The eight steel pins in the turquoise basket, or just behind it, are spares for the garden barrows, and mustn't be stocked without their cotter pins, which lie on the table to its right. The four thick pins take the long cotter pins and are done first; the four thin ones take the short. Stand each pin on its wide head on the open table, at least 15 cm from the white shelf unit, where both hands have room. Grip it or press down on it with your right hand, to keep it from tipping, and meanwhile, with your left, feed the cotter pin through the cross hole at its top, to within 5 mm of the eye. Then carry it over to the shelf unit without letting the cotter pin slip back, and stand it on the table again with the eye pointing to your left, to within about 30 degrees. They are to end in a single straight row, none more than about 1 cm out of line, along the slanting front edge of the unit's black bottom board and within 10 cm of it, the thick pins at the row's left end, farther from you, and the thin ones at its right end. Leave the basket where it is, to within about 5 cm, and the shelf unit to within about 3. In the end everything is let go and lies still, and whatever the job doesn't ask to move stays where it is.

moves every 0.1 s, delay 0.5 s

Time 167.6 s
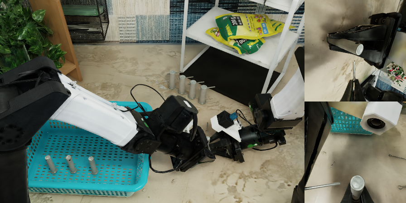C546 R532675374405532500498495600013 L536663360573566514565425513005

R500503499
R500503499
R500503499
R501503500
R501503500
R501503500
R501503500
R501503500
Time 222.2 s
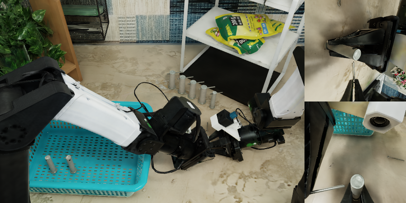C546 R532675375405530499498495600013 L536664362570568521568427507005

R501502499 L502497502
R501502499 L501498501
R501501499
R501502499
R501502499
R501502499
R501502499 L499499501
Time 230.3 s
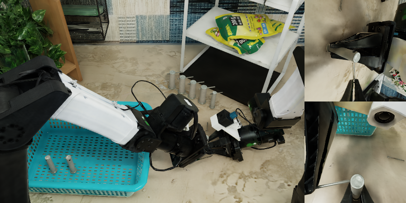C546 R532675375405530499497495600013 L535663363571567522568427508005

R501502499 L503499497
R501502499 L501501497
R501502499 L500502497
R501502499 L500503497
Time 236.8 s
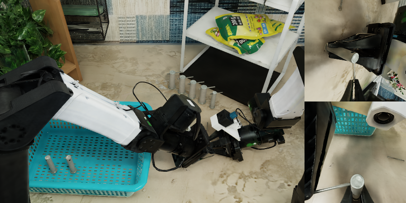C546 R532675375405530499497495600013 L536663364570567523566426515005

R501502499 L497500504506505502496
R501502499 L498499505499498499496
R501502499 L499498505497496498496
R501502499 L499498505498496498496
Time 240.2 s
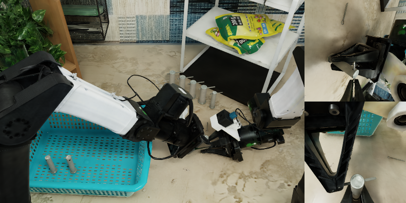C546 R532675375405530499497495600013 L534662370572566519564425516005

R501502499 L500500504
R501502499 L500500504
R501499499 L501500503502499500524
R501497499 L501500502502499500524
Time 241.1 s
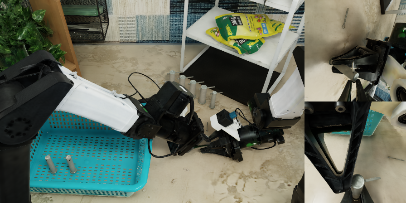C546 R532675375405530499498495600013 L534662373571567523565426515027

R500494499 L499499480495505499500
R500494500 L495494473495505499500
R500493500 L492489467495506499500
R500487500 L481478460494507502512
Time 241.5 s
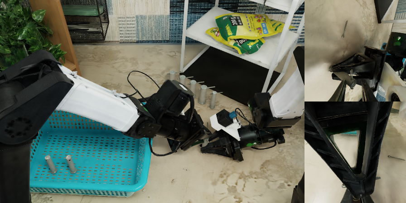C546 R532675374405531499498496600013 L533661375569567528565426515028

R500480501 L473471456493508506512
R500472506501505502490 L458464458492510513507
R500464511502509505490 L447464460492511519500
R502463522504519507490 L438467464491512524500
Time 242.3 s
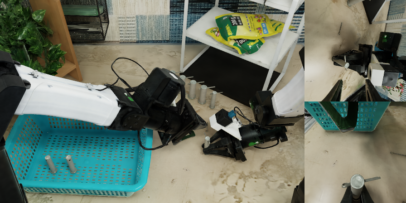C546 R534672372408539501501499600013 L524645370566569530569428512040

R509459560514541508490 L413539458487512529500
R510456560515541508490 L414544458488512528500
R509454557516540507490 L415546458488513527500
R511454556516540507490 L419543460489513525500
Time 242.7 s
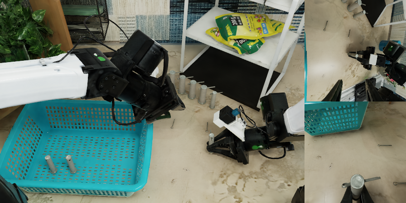C546 R537672374412542523527503596013 L510632371555578531580441507040

R512454554516541507490 L420540462489513524500
R513456552516542507490 L424537463490512522500
R514457551516543507490 L428536464490512521500
R515456553516542507490 L445530465490512517500
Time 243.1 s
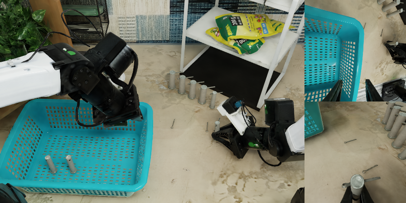C546 R544671385435546560568500573013 L481641369530591527595468505040

R515456554517542508490 L460525468490511512500
R512460546516535508490 L480517471490509507500
R508467535513527508490 L492513473490507502500
R503472524511516509490 L499511474490505500500
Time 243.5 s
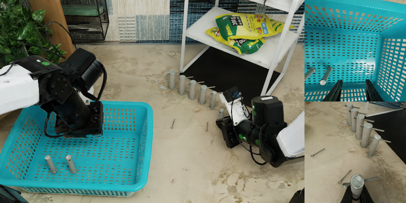C546 R548670393462547580589494546013 L460649367511596527599488502040

R497473518511508509490 L500511474490504498500
R491474515511502509490 L501511474490503498500
R486474515511499509490 L501511474490503498500
R484474515511498510490 L503509476491502497500
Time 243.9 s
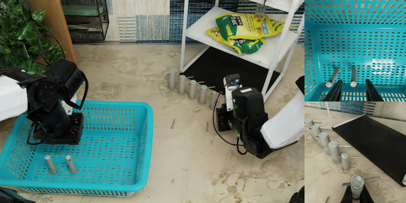C546 R554666404500542591599487505013 L447654366498596527600504496040

R483474515511497510490 L503506482493501497500
R484474514510497509490 L503503489495501498500
R487476512510497508490 L503501494497501499500
R490481509508498506490 L502500498
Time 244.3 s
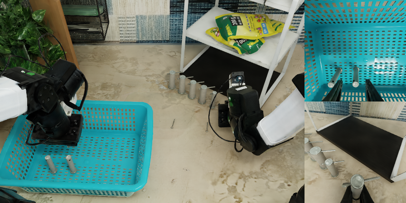C546 R557665404509541591599486496013 L446655365497597526600504494040

R493486506506498504490
R496494504504499502490
R498501503 L500500502
R500512503 L500500502
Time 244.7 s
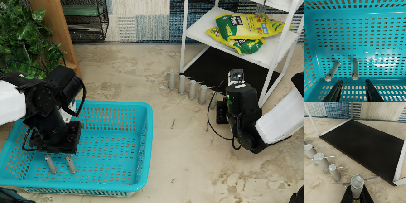C546 R555663406508539592599490496013 L446657360499598519600502492040

R501520502 L500500502
R501525502 L500500502
R502525502 L500499502
R503522502 L500499502
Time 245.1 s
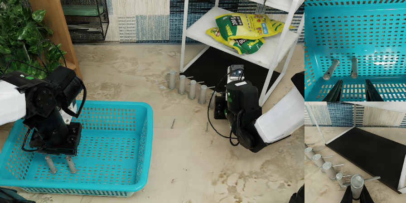C546 R553660408505533594600495497013 L446657359500598518600502492040

R504518502 L500499502
R504512502 L500499502
R505509501 L500499502
R505506501 L500499502
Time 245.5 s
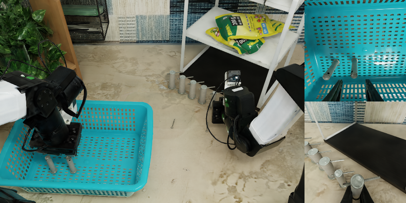C546 R552667409504534594600494498013 L446657359500598518600502492040

R505504501 L500499502
R505503500 L500499502
R505503500 L500499502
R506503499 L501499502
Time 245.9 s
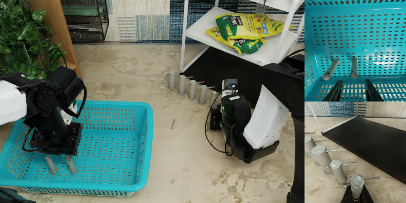C546 R552674410503534594600495498013 L446657359499598517600502492040

R507504499
R507504499
R505505498
R504504498
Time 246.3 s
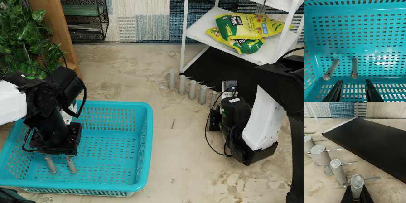C546 R551674410503532595600495498013 L446657359499598518600502492040

R504503498
R504502499
R503502499
R502502498
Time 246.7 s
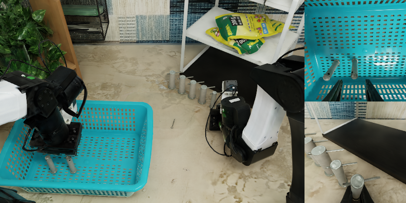C546 R551674410503532595600496498013 L446657359499598518600502492040

R501502498
R501502498
R501502498
R501502499
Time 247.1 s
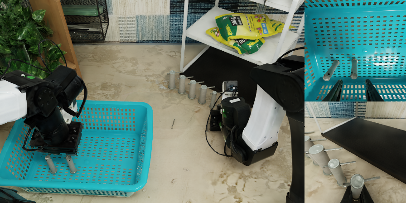C546 R552675410504532595600495498013 L447657359499598518600502492040

R501502499
R500502499
R501502499
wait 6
R500500499499500500526 L499502499
R500500499499500500526 L499505499
R500498500499500500520 L499512498
R499495501 L498519497
R499494501 L497525494499500500495
R498492501 L497527495499500500495
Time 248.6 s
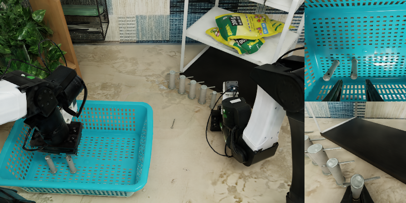C546 R552675410504532595600495498015 L447657360499598518600502492040

R498487493 L498524497
R498483486 L499522498
R498477478501501503500 L499517499
R492475473500501503500 L499514498
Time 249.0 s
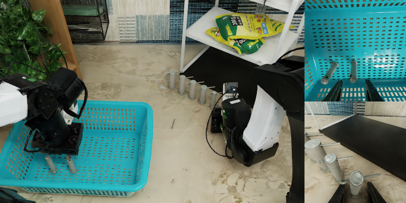C546 R553676409504535594600493498038 L447659360500598519600502492039

R478480477488506507484 L498510497
R467489481475512509484 L497508496
R456499487459519512491 L497508495
R453511484446524512500 L497508494
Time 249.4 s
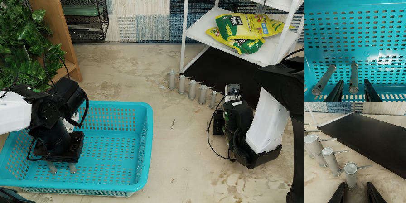C546 R554674404506536593600492497038 L447665359500598519600502492036

R453525475433527511500 L496508493
R447529468424530512500 L497506494
R441528462420531514500 L498503496
R440523456418532514500
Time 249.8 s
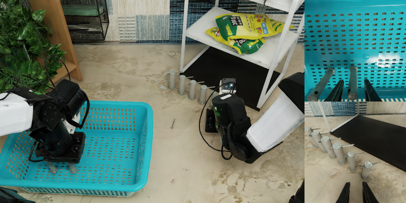C546 R544666402505542591600500495022 L447666360500598520600501492036

R453523451428528511500 L500501499499500500465
R469523447439524507500 L500501499499500500465
R491521446455517502500 L500500499499500500486
R510515450470511498500 L500500499499500500488
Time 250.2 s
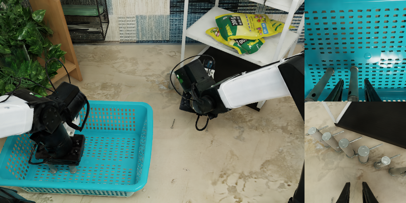C546 R529666406509573568597509478022 L446667359500598519600502492036

R511504465481507497500 L500500499499500500488
R506500479489504498500 L500499499499500500488
R504499485492503499500 L500492499
R503499489494502499500 L500486500
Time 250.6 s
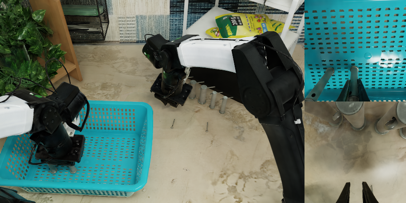C546 R510673404503598517588506453022 L446668359500598519600502492013

R503499490495502499500 L499481500
R503499490495502499500 L501477503
R503499492496502499500 L501481504
R503499495497501499500 L501486503
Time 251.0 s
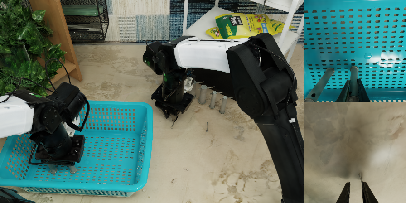C546 R511674398504600506587499450022 L446668359500598519600502492013

R501499497 L501490502
L502490503503500499490
R499499501 L502490505504500499490
R499499503 L502491505504500499490
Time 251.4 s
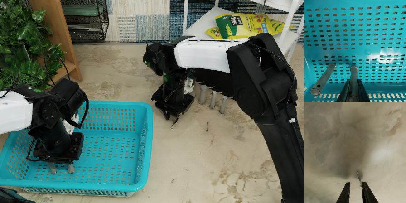C546 R511674396505600503586497449022 L446664358499599516600502492013

R499499502 L501494504
R499500502 L500498502
hold
hold
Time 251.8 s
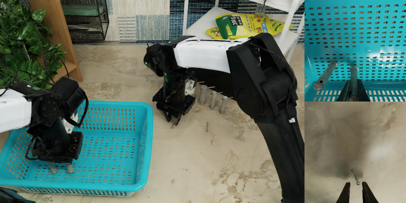C546 R512673394505600500585496448022 L446663357499599515600503492013

hold
hold
hold
hold
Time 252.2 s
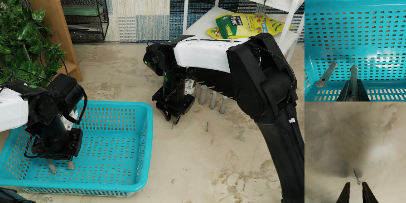C546 R512673395505600501585496448022 L446662358500598518600502492013

hold
R501502502500501500500
R502505503500502500500
R502506503
R501507503
R501507502
R500508501
R501509500
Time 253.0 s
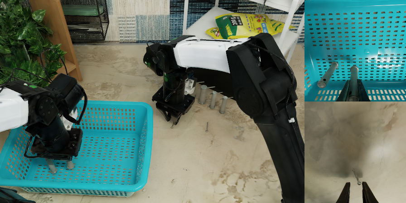C546 R512674395505600500585496448022 L446662359499598518600502492013

R502509499
R503508498
R503507497
R504506497
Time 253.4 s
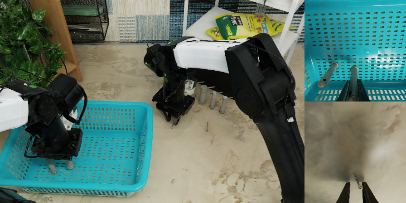C546 R512675396505600501585496448022 L446662359499598518600502492013

R503505497
R502502499
R502502499
R502502499
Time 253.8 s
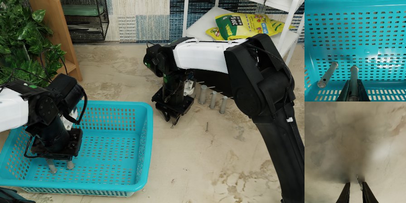C546 R511676396504600502585497448022 L446662359499598518600502492013

R501501499500501500478
R501499499500501500478
R501498498500501499493
R501497498
R501497498
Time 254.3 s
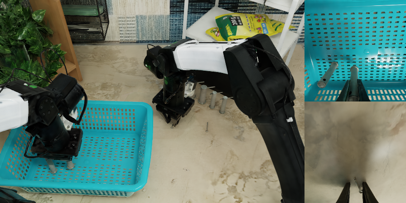C546 R512676396505600501585496447022 L446661359499598518600502492013

R501497498
R501490498
R502484498
R510475494500491499499
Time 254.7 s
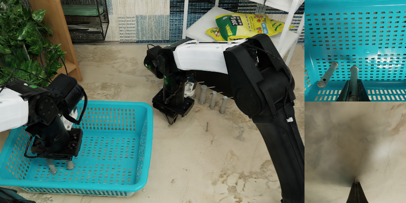C546 R512676396505600501584497447001 L446661359499598518600502492013

R516465491500482500499
R521466488502473501499
R526469487502468502499
R519482491503474502499
R508494498503481502499
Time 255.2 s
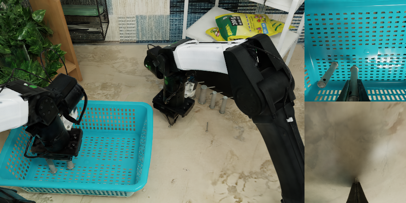C546 R512676395506600500584495446002 L446661359499598518600502492013

R499502503504488503499
R497505506504493503499
R496506506504495503499
R495507506504496503499
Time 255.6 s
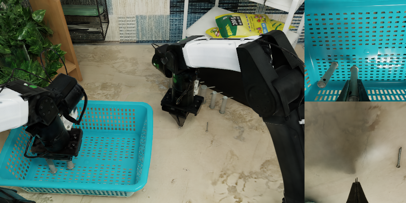C546 R521671389507600499594493468002 L446662359499598518600502492013

R496507505503497502499
R496506505503498502499
R496503505502498501499
R497502504
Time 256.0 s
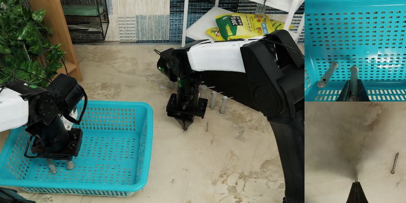C546 R522674389506600499597494475002 L446662359499598518600502492013

R498501503
R498500503
R498500503501498501519 L507494502500501500490
R498500503501498501519 L515489503
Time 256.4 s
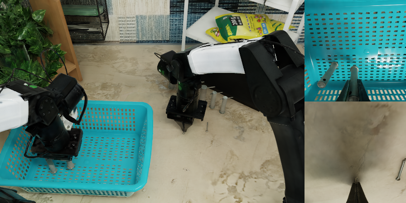C546 R521676389505600501597496475002 L446662359499598518600502492013

R497497502501498501514 L531474507500504500490
R497493502 L542464509500505500490
R500484502503496502500 L550456510500505501490
R502475502505495503500 L551455509499504501490
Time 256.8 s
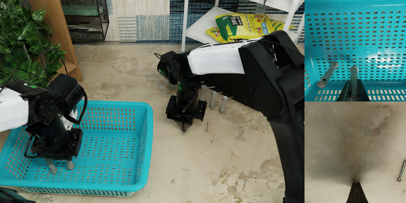C546 R522676389505600501597496475006 L446661359499598518600502492013

R515468500514485507530 L549456507497503503490
R527462499523477511530 L547457506497503504490
R539459502534467516516 L546461505497504505490
R538459512543460520500 L544466504497505505490
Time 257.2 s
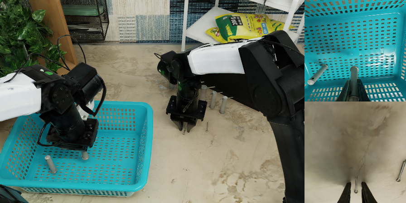C546 R522676389505600501597496476019 L459653362503598520599500484013

R535462518548455522500 L543488504497505506490
R530462520550451523500 L543508505497505506490
R526460520552449523500 L544531505497506506490
R524456517555446523500 L548542508497506505490
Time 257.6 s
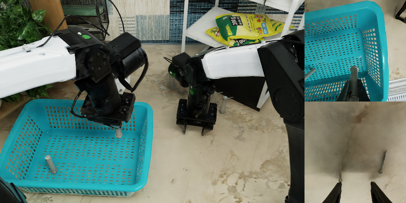C546 R530673384501600508599500488049 L481637366507598521597498476013

R522454512556445522500 L553545512499507503490
R520452507556443521500 L559544516501507500490
R509455502550450517500 L561543516502508498490
R500461498542457514500 L560542516502508498490
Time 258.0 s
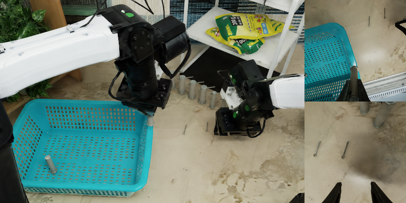C546 R551669381476589538596516523049 L500632368507598519595499469013

R491464497532469510500 L550539514502508499490
R488470498523479507500 L541536512501507499490
R488477497515487506500 L522528507501505500490
R491481499510492505500 L510522504501503500490
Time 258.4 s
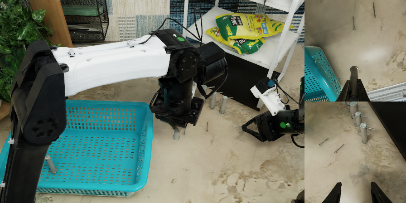C546 R567664384444562554577515562049 L517648370504599516592503462013

R494483501508495505500 L503516501
R495484502507497504500 L500516500
R496486503505498504500 L498517499
R498489502504499502500 L497516499
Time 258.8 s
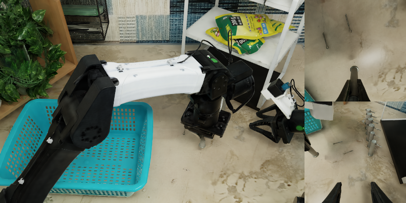C546 R568660385426545550556501583049 L533662373506598517590502456013

R499492502503499501500 L497515499499502502490
R500495501 L496514498499502502490
L496512498499502503490
L495511498499502503490
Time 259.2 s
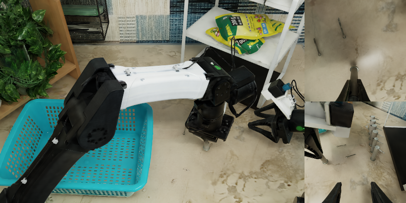C546 R566658384423541548552498585049 L536665374508598517590501456013

L496510498499502503490
L496510498499502503490
L495510498499502503490
L495509498499502503490
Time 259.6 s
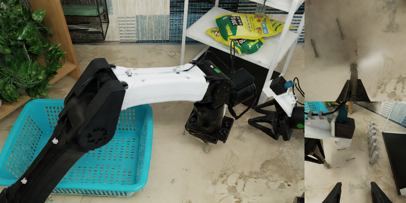C546 R566655385421538549551496586049 L536667374509598518590500456013

L496508498
L498505499
L498504499
L498504499
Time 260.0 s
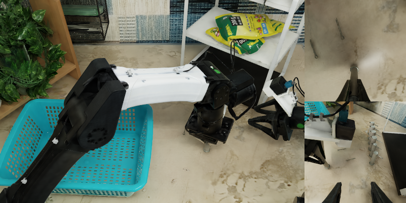C546 R566655385421538549551496586049 L536668374508598518589500455013

L498502499499500501526
L498501500499499501526
L498499499499499501521
L498494500
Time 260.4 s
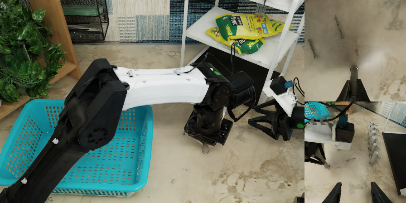C546 R566655385421538549551496586049 L535669374508598517589501454013

L499486500
L500482501
L500468501
L502456502501499497500
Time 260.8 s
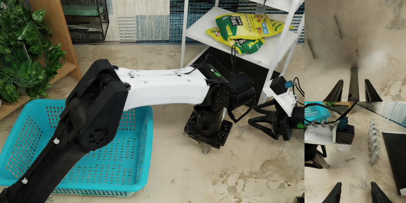C546 R566655385421538549551496586049 L535670373506598517589502454038

L499443504502497494484
L494435505502495491484
L481441515500492492491
L472442526499489491500
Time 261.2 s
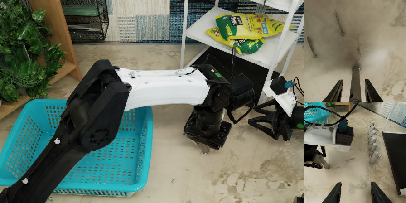C546 R566655385421538549551496586049 L534669373505599516589503454038

R492502495500497500494 L469469533496487494500
R484504490500493501494 L468499533492487499500
R464510478501485502500 L475526522489489504500
R447515467501478504500 L482547514486491507500
